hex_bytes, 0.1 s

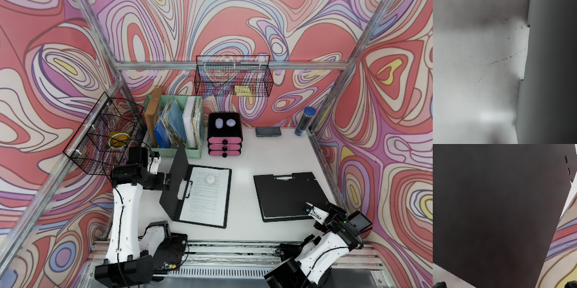R 463 819 264, 22 72 66, 44 -68 59, 77. L -260 673 343, 3 93 35, 100 -1 -6, 91. Camera 891, -2 77 63, 100 2 0

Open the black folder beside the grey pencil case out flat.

8188467F38298368002F67CB7828307E482C81B082
